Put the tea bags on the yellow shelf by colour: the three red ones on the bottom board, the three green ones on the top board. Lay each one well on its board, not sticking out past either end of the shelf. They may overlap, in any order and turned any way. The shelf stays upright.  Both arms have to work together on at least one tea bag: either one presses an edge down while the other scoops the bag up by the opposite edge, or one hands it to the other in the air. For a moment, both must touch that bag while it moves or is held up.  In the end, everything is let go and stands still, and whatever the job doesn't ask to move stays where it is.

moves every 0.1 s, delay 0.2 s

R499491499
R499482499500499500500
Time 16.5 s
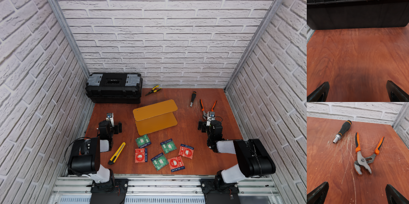C552 R591714374518541589598487487089 L423719378490547588600505508089

R492477492499492501500
R484473488499486502500
R477483483496480502500
R475497478493478501500
R474508473491476501500
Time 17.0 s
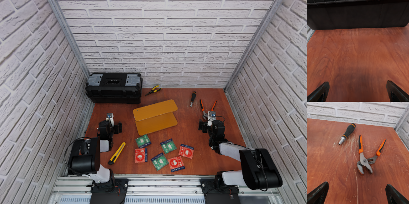C552 R588707371508542591599489496089 L423719378490547588600505508089

R472512469490474500500
R472511467491474500500
R471508466492473500500
R471509465492473499500
R472510464492472499500
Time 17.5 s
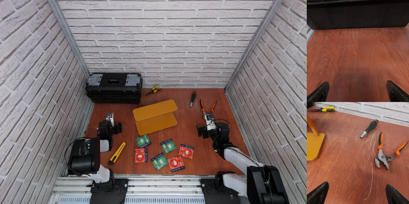C552 R580708361483550585596491525089 L423719378490547588600505508089

R472511463493472499500
R473512462493472499500
R473511462493472499500
R473510462494472499500
R475509461495472498500
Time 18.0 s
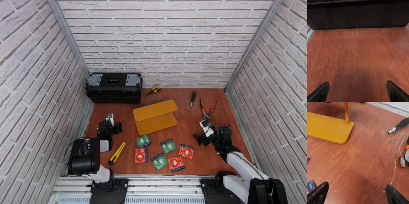C552 R571711350459557571584492554089 L423719378490547588600505508089

R476506462496472499500
R477504462496472499500
R478502462496472499500
R479500464497472499500
R480498467498474499500
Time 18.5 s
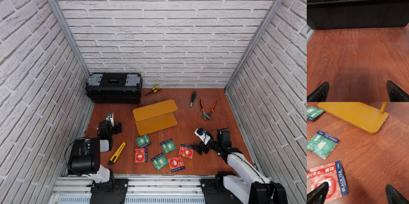C552 R565716337442564551563496577089 L423719378490547588600505508089

R484498474498479500500
R486502480498484501500
R488505486499488501500
R489505490500490502500
R490506491500492502500
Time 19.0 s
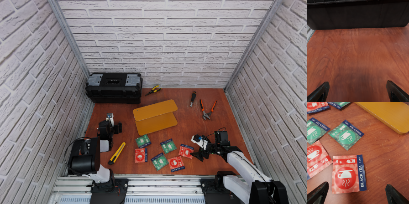C552 R561718329435567536545496589089 L423719378490547588600505508089

R492507492500494502500
R492505493500494502500
R493504496500496502500
R494504498501497503500
R494505498501497503500
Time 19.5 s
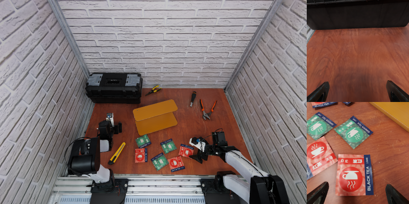C552 R559722328433568531540497592089 L423719378490547588600505508089

R495503498500498503500
R495500498500498503500
R495497498500498503500
R495498497500498502500
R496498496499498502500
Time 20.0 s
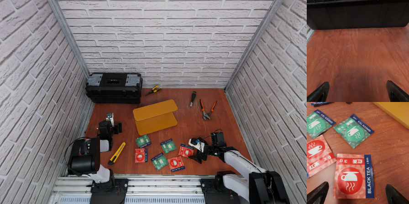C552 R558723328433567532539496592089 L423719378490547588600505508089

R496498496499498502500
R497498496
R498499497
R498499497
R499500497
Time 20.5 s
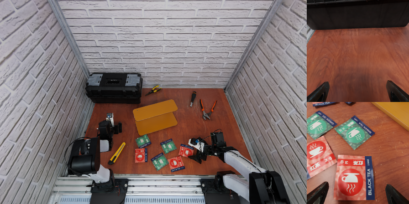C552 R558723328432566531538496592089 L423719378490547588600505508089

R500500498
hold
hold
hold
hold
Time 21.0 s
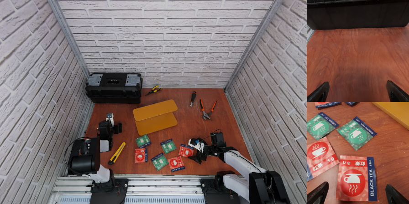C552 R557723327431566530538498593089 L423719378490547588600505508089

hold
R498505500501498500500
R496510500501497500500
R497514500
R498515501
R498509503
R498507505503499501500
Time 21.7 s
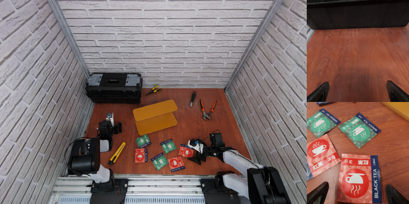C552 R557727326431567527536500593089 L423719378490547588600505508089

R498507505503499501500
R499508504
R500508503
R500507503503500500500
R499507503503500500500
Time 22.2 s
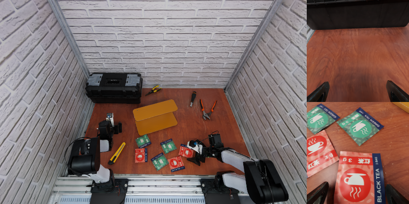C552 R556730326430567527535500594089 L423719378490547588600505508089

R500507502
R501506501
R502506500
R502506500
R502506500
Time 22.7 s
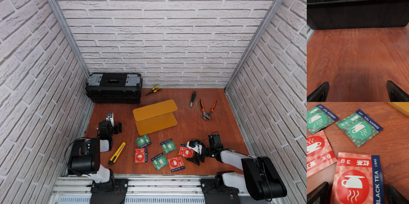C552 R556730327429564528535497594089 L423719378490547588600505508089

R503506500
R503506499
R503506499499501497500
R503506499499501497500
R503505499499501497500
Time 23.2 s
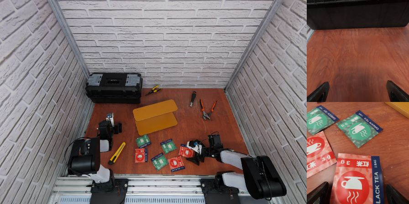C552 R555730327428563528535498594089 L423719378490547588600505508089

R503505498499501497500
R503505498499501497500
R503505498499501497500
R503505498499500497500
R503505498499500497481
R503505498499500497481
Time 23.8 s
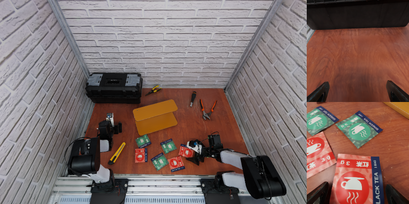C552 R555730327428563528535498594089 L423719378490547588600505508089

R504505499499501497490
R504505499499501497493
R504505499499501497494
R504505499499501497494
R504498499499501497504
R504491499499501497500
R504482500499501497500
R502473500
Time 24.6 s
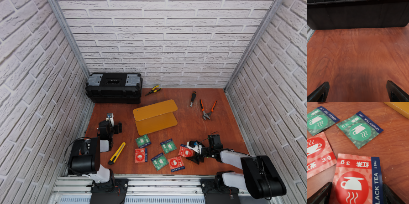C552 R556730327429564529535497594077 L423719378490547588600505508089

R499470500
R496468502500499503500
R494475502500498505500
R494480502501498505500
R493483503502498506500
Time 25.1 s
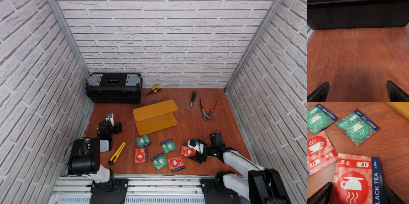C552 R558725326434569528537497593076 L423719378490547588600505508089

R493482505503498506500
R492481507504498506500
R492481508505498506500
R493482507505498506500
R493487504503498505500
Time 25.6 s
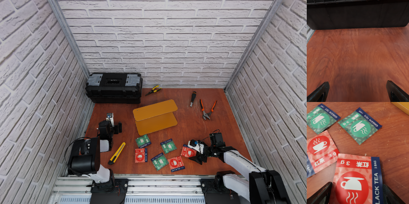C552 R558724326434570528537498593076 L423719378490547588600505508089

R495493501501498504500
R497496500
R499499499
hold
hold
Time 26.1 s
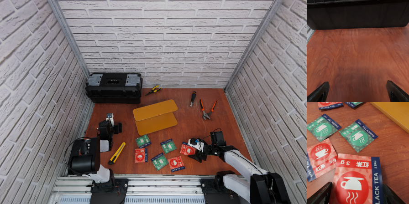C552 R556721327430566528535497594076 L423719378490547588600505508089

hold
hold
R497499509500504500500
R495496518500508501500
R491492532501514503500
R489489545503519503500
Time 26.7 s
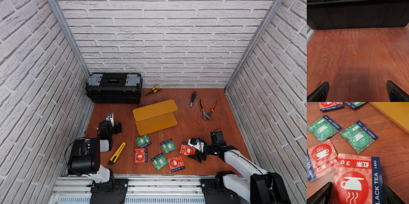C552 R555721327429565528535498594076 L423719378490547588600505508089

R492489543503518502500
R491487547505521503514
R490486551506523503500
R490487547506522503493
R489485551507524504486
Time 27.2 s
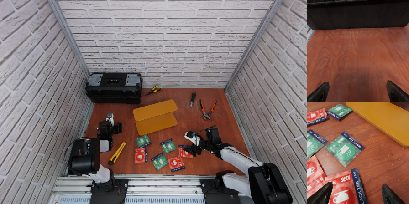C552 R550719338433563538550500587084 L423719378490547588600505508089

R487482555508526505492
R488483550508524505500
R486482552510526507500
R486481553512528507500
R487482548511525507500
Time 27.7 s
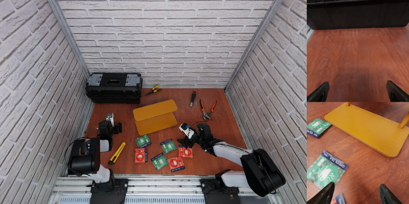C552 R542718350440560553566500575070 L423719378490547588600505508089

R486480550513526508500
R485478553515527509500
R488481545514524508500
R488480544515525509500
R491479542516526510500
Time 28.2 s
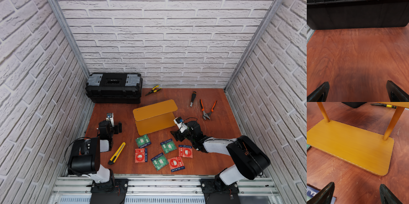C552 R533718363451554568580498559070 L423719378490547588600505508089

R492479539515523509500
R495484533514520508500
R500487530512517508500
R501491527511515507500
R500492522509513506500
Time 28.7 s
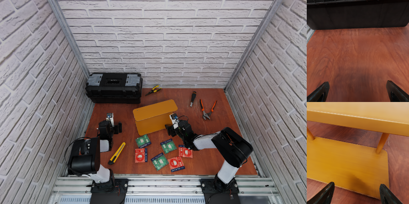C552 R527718372462544581590496544070 L423719378490547588600505508089

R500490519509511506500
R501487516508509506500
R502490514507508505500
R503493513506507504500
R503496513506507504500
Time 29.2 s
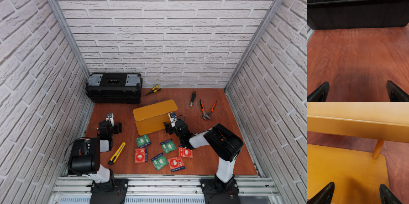C552 R526720376466541585592497538070 L423719378490547588600505508089

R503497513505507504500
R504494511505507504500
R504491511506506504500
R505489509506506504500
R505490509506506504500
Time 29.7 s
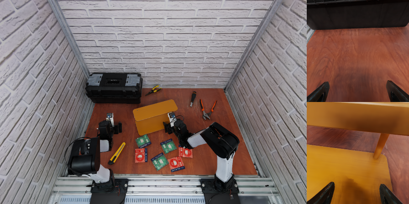C552 R525722378467540585593497538070 L423719378490547588600505508089

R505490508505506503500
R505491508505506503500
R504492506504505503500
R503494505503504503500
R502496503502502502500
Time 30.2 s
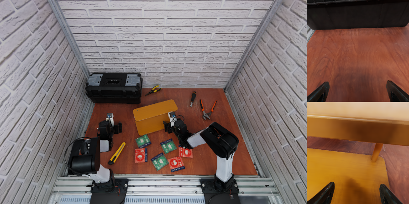C552 R525720379469537587594497535070 L423719378490547588600505508089

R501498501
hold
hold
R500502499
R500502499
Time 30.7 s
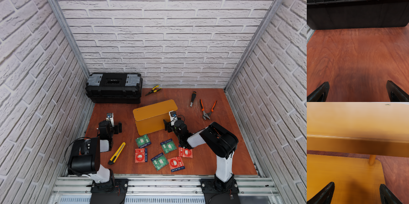C552 R526719380470534589595498533070 L423719378490547588600505508089

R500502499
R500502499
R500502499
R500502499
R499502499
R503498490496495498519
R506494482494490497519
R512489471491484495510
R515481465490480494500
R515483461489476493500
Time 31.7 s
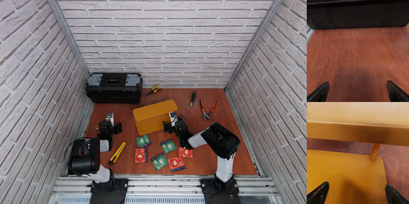C552 R527719376465540585592499538088 L423719378490547588600505508089

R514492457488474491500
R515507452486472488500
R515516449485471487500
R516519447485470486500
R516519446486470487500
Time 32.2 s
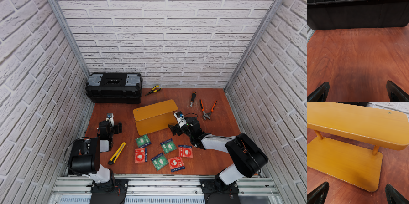C552 R535711366449550570580497560088 L423719378490547588600505508089

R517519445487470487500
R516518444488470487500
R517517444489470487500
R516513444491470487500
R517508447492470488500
